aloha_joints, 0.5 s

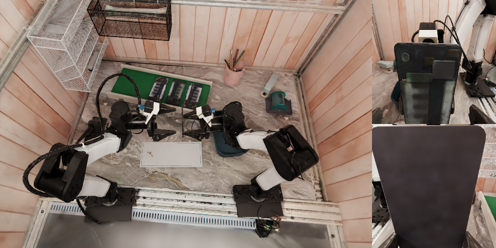R joints 29 89 29 59 -62 -1, 230 -10 206, -1 100 -1, 100 1 -1, 70. L joints -23 80 30 51 67 -1, 231 38 239, 0 -100 -1, -100 0 2, 93. Camera -151 0 942, 46 -2 -89, -3 -100 0
[-0.406, 1.390, 0.519, 0.882, 1.170, -0.021, 1.00, 0.501, 1.548, 0.504, 1.030, -1.079, -0.011, 0.75]

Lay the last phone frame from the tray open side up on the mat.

[-0.408, 1.391, 0.526, 0.882, 1.165, -0.030, 1.00, 0.504, 1.543, 0.499, 1.010, -1.068, -0.011, 0.62]
